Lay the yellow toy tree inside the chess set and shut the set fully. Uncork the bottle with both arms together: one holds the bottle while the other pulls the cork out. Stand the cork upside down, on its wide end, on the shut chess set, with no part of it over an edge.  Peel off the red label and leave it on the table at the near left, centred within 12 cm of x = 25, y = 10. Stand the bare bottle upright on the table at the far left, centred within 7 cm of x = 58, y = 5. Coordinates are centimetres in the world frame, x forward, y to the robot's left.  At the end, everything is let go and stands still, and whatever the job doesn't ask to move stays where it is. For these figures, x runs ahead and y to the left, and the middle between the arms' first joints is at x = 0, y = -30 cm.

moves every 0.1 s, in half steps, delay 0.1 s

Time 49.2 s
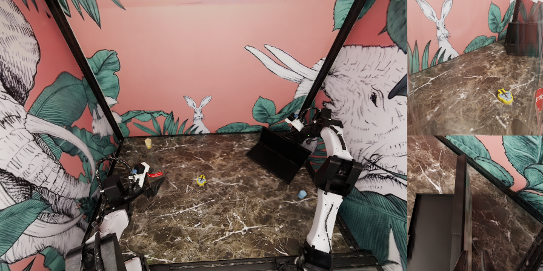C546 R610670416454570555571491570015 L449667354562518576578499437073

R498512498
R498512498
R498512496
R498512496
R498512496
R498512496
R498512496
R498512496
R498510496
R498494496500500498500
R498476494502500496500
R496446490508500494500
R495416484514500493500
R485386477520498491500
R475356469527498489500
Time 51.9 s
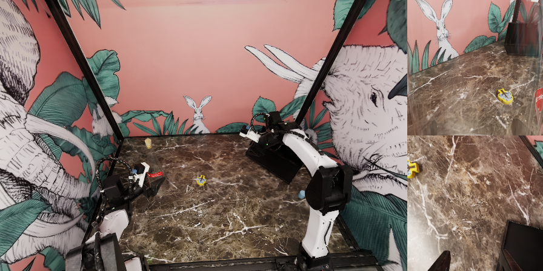C546 R550669386456585529549496587053 L449667354562518576578499437073

R384490464516494505511
R379490470518494507508
R375496474516492509511
R371506478514492509507
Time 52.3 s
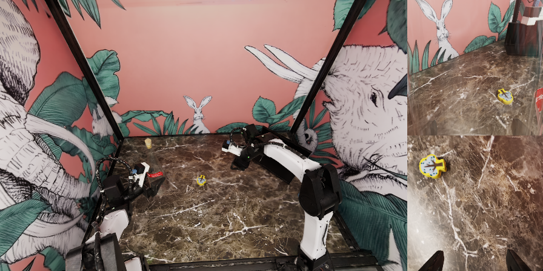C546 R531681375459589520542499591066 L449667354562518576578499437073

R369522480508494508511
R369534476504494508508
R383526484506496510508
R394512499509498514505
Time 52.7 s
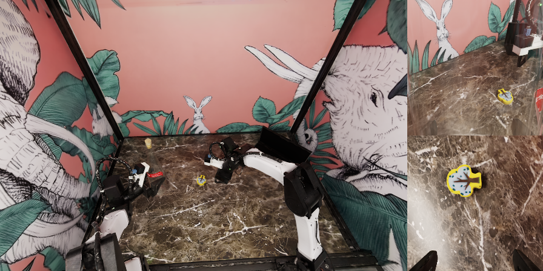C546 R512696365463592510534503594079 L449667354562518576578499437073

R415492524515502519500
R428480543519504521500
R444454549521506523500
R452436548521504523500
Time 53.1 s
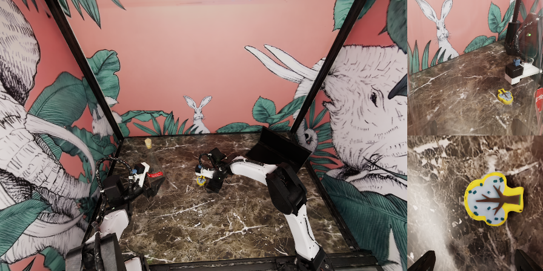C546 R504709361466594506533506594082 L449667354562518576578499437073

R458422542521502523500
R458420540521502523500
R462422536519502523500
R462424534519502521500
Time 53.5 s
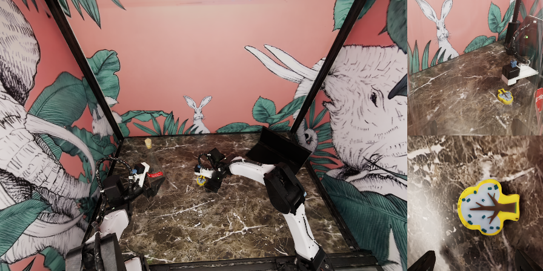C546 R503709363465593508533505594082 L449667354562518576578499437073

R466428530517500519500
R475438521513500517500
R484450509509500512500
R492466502504500508500
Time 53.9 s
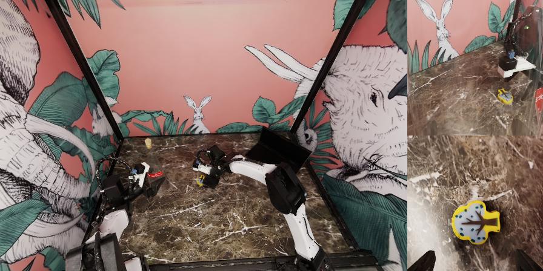C546 R500703367459590514534501594082 L449667354562518576578499437073

R496484498
R500502496
R502510496
R502510496
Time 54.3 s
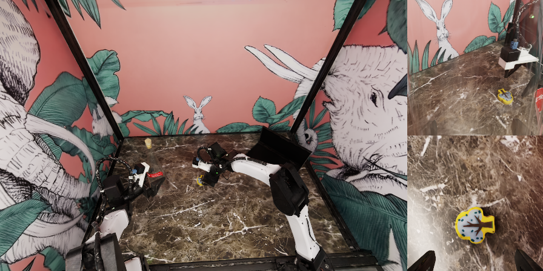C546 R499699367456588516534500594082 L449667354562518576578499437073

R502510496
R504510496
R502510496
R502508498
R502508498
R502508500
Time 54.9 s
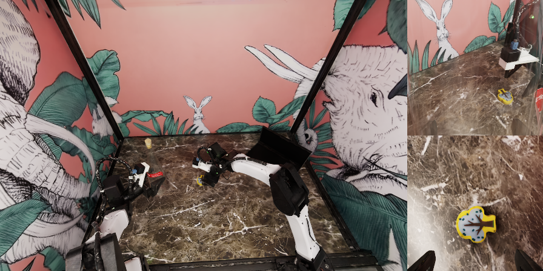C546 R499699367456588516534500594082 L449667354562518576578499437073

R500508500
R500508500
R492522504
R482536507
R475548511
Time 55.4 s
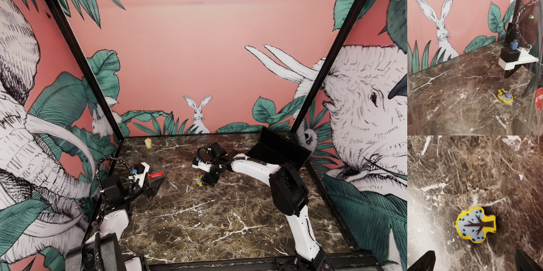C546 R498700367456589515534501594082 L449667354562518576578499437073

R471552513
R473546513502500500494
R475538517504500502494
R483522515
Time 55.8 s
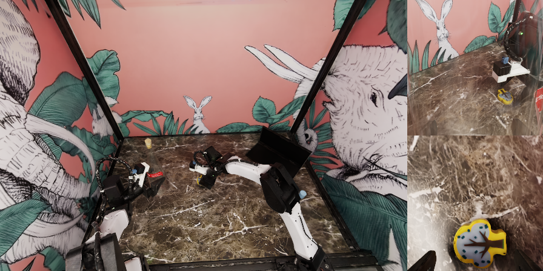C546 R495708367457590513533502594079 L449667354562518576578499437073

R491512514
R495504512
R496502510
R498504508
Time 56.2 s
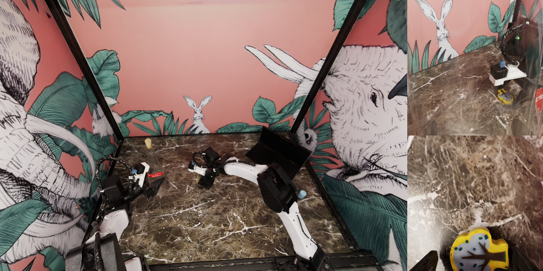C546 R493709368457589513533502594077 L449667354562518576578499437073

R498504508
R498504506
R500504504
R502506502500502498460
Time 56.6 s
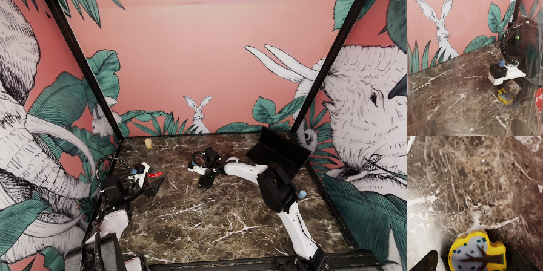C546 R493709369456589514533501594077 L449667354562518576578499437073

R502504502500502498460
R502502502500502498460
R502504500500500498460
R510480502500500498460
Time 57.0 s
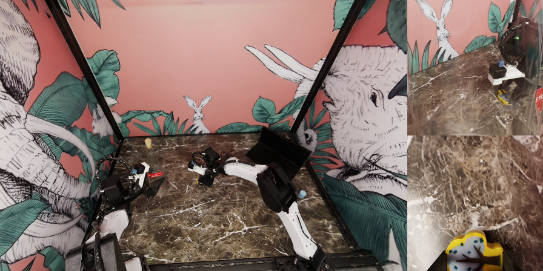C546 R493710369456588515534501594052 L449667354562518576578499437073

R516458505500500498460
R528428509
R537402514
R555394521502502502490
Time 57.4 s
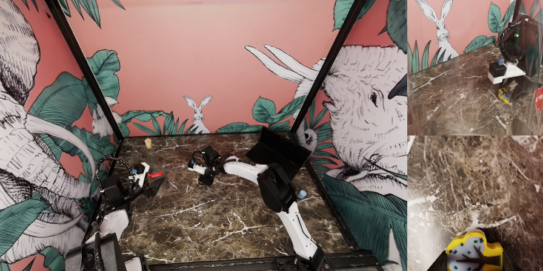C546 R493708369458590514534502594052 L449667354562518576578499437073

R575388532504506504490
R598408541504512504490
R612432546504514504490
R622456544502516504490
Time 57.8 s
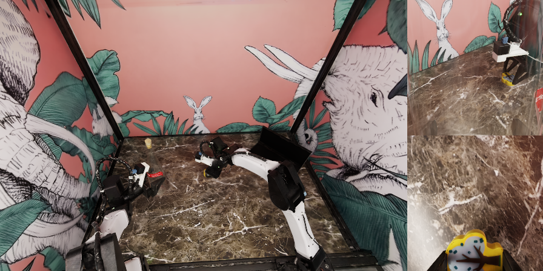C546 R504698376459590517540500592052 L449667354562518576578499437073

R628476538500516504490
R624480538500514504490
R620474542504514506490
R616468546506514506490
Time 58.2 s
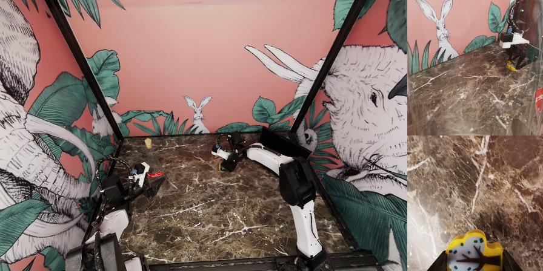C546 R525699385463591520551502586052 L449667354562518576578499437073

R616466546508514506490
R614466546508514506490
R614468544506514506490
R614470546506514506490
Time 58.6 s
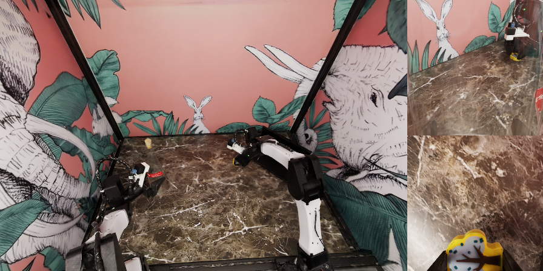C546 R546699394466590525561501579052 L449667354562518576578499437073

R614474548506514506490
R608484547504510506490
R602504539500508504490
R587522528496504504490
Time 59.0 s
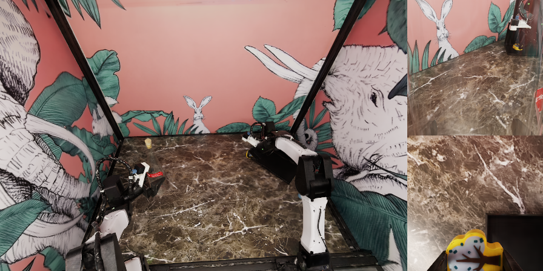C546 R565695404468588534570498572052 L449667354562518576578499437073

R573530520494500504490
R557528515496496504490
R551526513498494506490
R530512503498492506490
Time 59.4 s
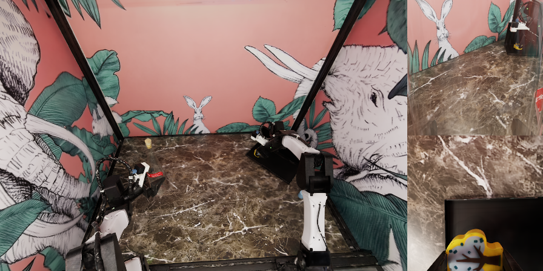C546 R578701409470589534572499569052 L449667354562518576578499437073

R514502499498492506490
R500494494498494506490
R496490492500494506490
R496494490498496506490
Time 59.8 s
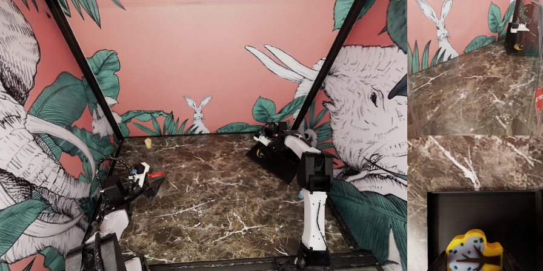C546 R582703411469589533572499570052 L449667354562518576578499437073

R496494490498496504490
R496494490
R498494494
R500494496
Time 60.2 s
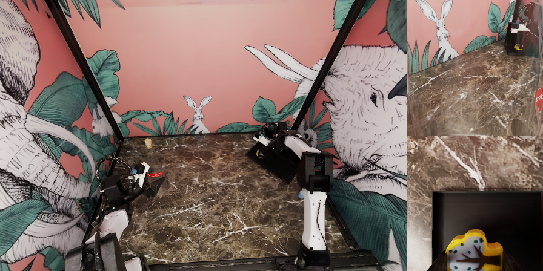C546 R581703410468589532571501571052 L449667354562518576578499437073

R500494498
R502494500
R502494500
R502494500
R502494500
R502494500
R502494500
R502496500
R502494500
R500514500
R500530498
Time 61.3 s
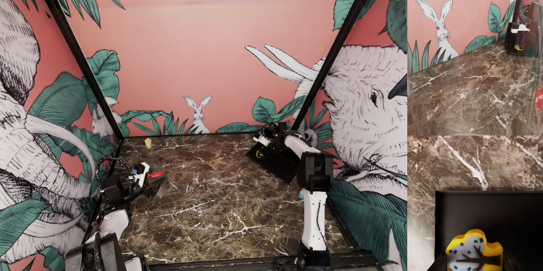C546 R581703409467589531570502571052 L449667354562518576578499437073

R500540500
R500538506
R501522512506500500490
R499516512
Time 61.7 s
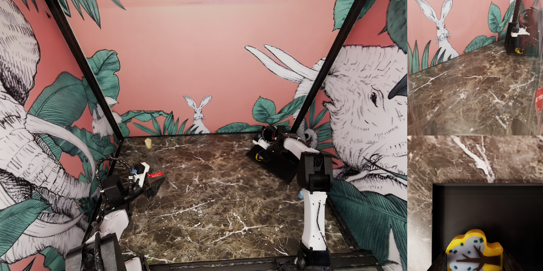C546 R581708408467589530570502571052 L449667354562518576578499437073

R500514510
R500514506
R500514504
R500514502
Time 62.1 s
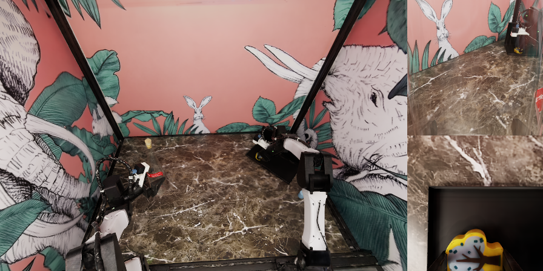C546 R581708409467589532570501571052 L449667354562518576578499437073

R500514502500500500514
R500514500498500500514
R500514498498500500513
R500512498
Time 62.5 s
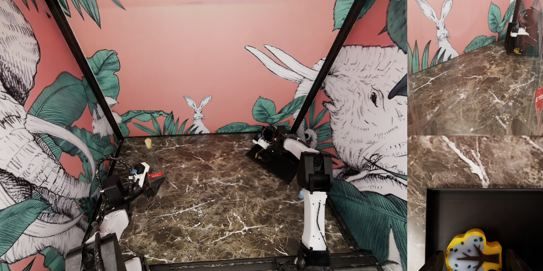C546 R581708409467588533570500571064 L449667354562518576578499437073

R496492494
R494472492
R497446486
R499418482502500498500
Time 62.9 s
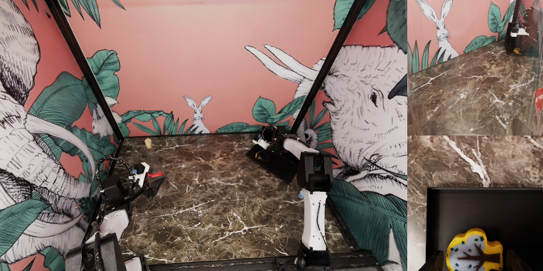C546 R581708409467589532570501571065 L449667354562518576578499437073

R511376479514500497493
R525336475526500493493
R538316468532498492489
R546318464535498490493
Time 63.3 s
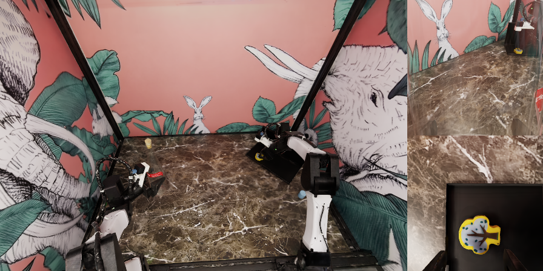C546 R582695405467588535570498571057 L449667354562518576578499437073

R546336460531498487489
R544354454527498487493
R542386470519496489494
R543412484514498491500
